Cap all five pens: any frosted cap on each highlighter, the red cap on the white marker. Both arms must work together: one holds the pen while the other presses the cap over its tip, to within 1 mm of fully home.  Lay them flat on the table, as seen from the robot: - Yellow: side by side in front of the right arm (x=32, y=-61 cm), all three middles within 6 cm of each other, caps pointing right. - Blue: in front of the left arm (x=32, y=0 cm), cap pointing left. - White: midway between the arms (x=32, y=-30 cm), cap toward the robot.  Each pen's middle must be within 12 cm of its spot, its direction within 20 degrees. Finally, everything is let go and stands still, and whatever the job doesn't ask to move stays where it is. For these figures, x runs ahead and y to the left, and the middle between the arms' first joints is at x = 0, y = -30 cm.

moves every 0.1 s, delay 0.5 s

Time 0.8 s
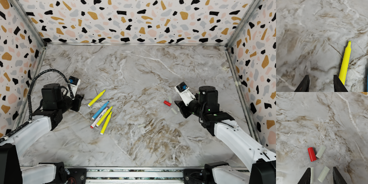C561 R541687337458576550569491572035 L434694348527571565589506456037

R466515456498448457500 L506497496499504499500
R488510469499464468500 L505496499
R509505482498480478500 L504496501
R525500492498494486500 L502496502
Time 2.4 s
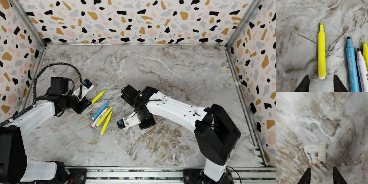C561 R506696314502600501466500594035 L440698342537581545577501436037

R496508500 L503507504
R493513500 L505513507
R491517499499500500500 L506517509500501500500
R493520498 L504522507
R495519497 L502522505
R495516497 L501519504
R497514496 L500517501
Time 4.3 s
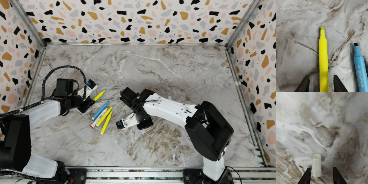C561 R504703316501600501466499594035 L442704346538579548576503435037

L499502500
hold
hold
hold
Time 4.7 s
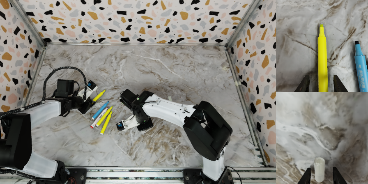C561 R504706315503600500466501594035 L442707344538580546576501435037

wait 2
R500500500500500500465 L499500500500499501463
R500500500500500500465 L499500500500500501463
R500500500500500500485 L499500500500500501484
R500500500500500500487 L499500499500500501487
R500500500500500500487 L500500500500500500487
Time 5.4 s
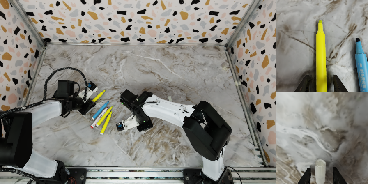C561 R504706315502600500466501594035 L442708344538580546576501435037

R500500500500500500487 L500500499500500500487
R500497500 L500498499
R500495500 L500495499
R500485501499503500490 L501486499
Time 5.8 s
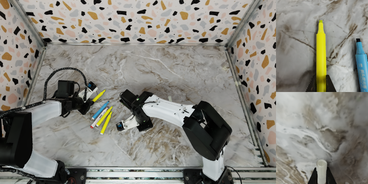C561 R504706315502600500466501594014 L442708345538580546576501435014

R500475502499506500490 L502476498499500499490
R500469509496520499490 L507470496497502497490
R499468516495532499490 L513465496497503494490
R501473521491546499490 L520470492495505491490
R508483523487556498490 L525476486492507489490
R510489522483562499490 L528479483491507487490
R508488520483565501490 L529478484490508486490
R503485521484566505490 L530477484490508486490
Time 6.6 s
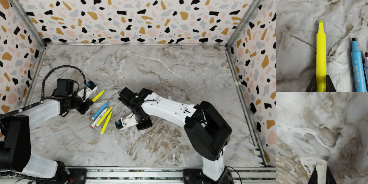C561 R502699316501600498478503598014 L442703344538581544576499435014

R500483522486566507490 L531477485490508486490
R498484524487566510490 L531479483489507486490
R496483528489567512490 L530482481488507486490
R494482531493567514490 L529483481487507486490
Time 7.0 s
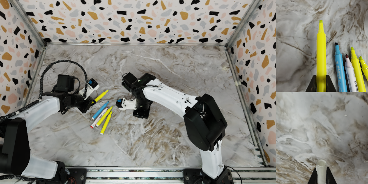C561 R504696325498599487526513596014 L447699341546581536573489432014

R494477533497567516490 L529483481486507486490
R492470537502567518490 L530482481486508486490
R490466543506568519490 L530481481486508486490
R490466547510568519490 L530481481486507487490
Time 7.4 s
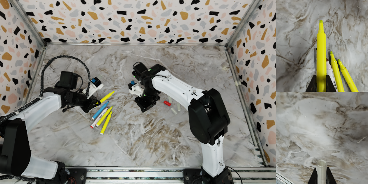C561 R507695334480596480582528551014 L456694337557578525565475429014

R491467550512568519490 L529482482486507487490
R490469547514563516490 L528484487487506489490
R488467545516558514490 L528485493489504490490
R479468531516542512490 L520487495492503492490
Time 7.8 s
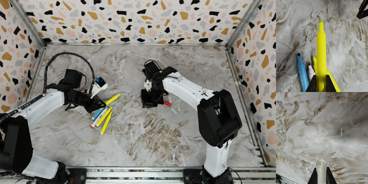C561 R510694338463593494593536490014 L463691333566575512558461428014

R476469520514529510490 L513489495494502494490
R484471518513519508490 L507490495495501495490
R493472519512513506490 L506491496496501495490
R499473519511509505490 L506491496497501495490
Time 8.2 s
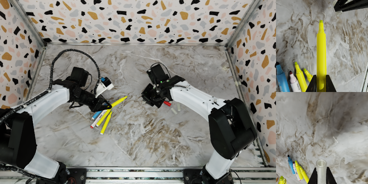C561 R510693344460589522568544441014 L470688330571570501551450430014

R500475517510506504490 L506491497497501495490
R500475516510504504490 L504493498498501496490
R499475516510503504490 L503495498
R499478513509502503490 L501498498
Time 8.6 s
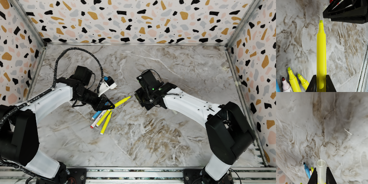C561 R504692344463587533553549431014 L472688330572569499550447431014

R499485510506502502490
R500493506503501501490
R500498503
R500499502
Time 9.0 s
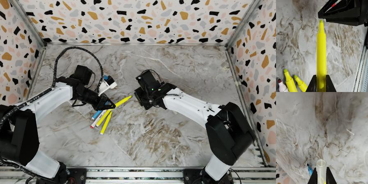C561 R504689346463585538550552431014 L474686329575566497547444432014

hold
hold
R498498502
R496495503
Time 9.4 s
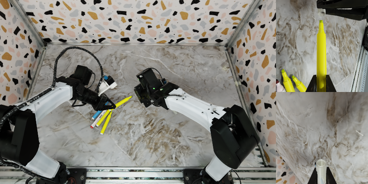C561 R504686348462582543548557433014 L474685329575566497546443432014

R494495502
R493496501
R496501498
R497505496
R499506496497500498490
R499506497498500498490
R499506497498500498490
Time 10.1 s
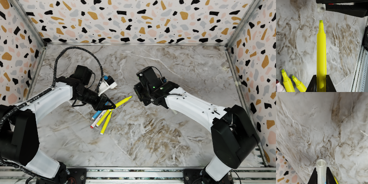C561 R503683349461581544547559434014 L474685329575566497546443432014

R498506497
R499505497
R499505498
R498506498
R499506498
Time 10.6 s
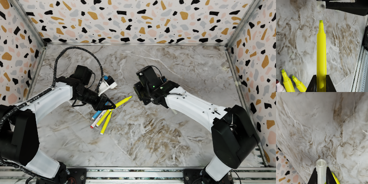C561 R503683349461581545546559434014 L474685329575566497546443432014

R499504499
hold
hold
hold
